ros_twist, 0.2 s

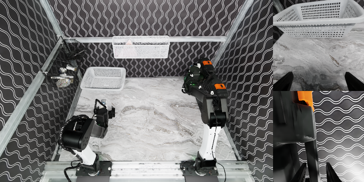R 515 -448 277, 28 -96 2, -10 -1 99, 37. L 379 286 78, 92 14 -38, 11 -99 -11, 93. Camera -127 54 904, 62 0 -78, 0 -100 -1

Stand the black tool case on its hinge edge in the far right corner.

right_twist: {linear: {x: -0.001, y: -0.001, z: 0.002}, angular: {x: 0.00, y: 0.02, z: -0.04}}
right_gripper: {position: 0.037}
left_twist: {linear: {x: 0.000, y: 0.000, z: 0.000}, angular: {x: 0.00, y: 0.00, z: 0.00}}
left_gripper: {position: 0.093}
